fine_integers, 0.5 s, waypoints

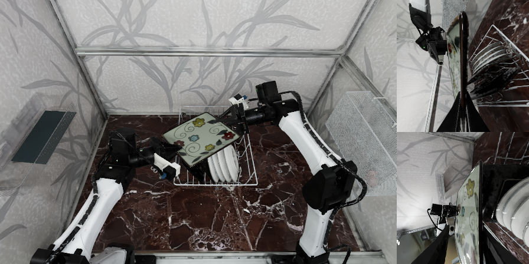R 394 -26 316, 1 94 -35, 4 -35 -94, 51. L 305 127 286, 44 -86 -26, -33 11 -94, 7. Camera -117 65 882, 64 -1 -77, 0 -100 1
39428,-2589,31627,-19236,-286,-308,5130,30527,12688,28580,-8346,22366,-18249,718

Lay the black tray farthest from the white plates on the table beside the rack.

39557,-4322,31657,-19588,-197,-428,5178,30453,12610,29624,-7705,22067,-18417,0
